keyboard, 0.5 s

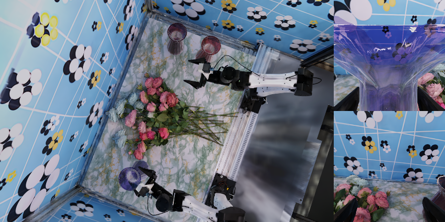R 101 926 246, -97 9 24, 24 0 97, 92. L -149 979 -247, -82 8 57, 57 -5 82, 78. Camera 1210, 0 100 6, 100 0 0

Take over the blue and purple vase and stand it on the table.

R> a4 f21 w27 e13 L> a35 f37 s38 q11 x10
